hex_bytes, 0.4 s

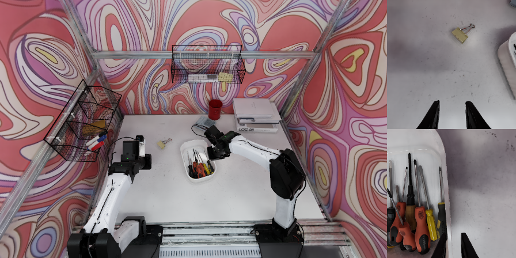R 112 801 478, -8 96 28, 98 3 19, 17. L -233 733 422, 1 78 63, 100 -1 0, 30. Camera 898, 0 77 64, 100 0 0

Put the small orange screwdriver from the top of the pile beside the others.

83560281C8057EC7F4CCF800800800800800800ABD
